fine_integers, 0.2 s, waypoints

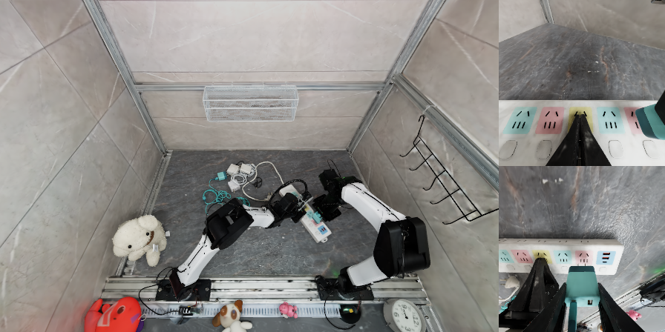R 264 -249 99, 1 10 -100, -88 -48 -5, 40. L 333 -204 44, 41 -76 -51, -88 -48 1, 0. Camera -112 57 897, 64 0 -77, 0 -100 0
26364,-24943,9928,-26257,15601,623,4049,33286,-20376,4365,20320,-11983,11552,0

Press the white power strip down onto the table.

26275,-24948,9393,-26267,15620,801,0,33348,-20584,6346,19929,-11836,11966,0
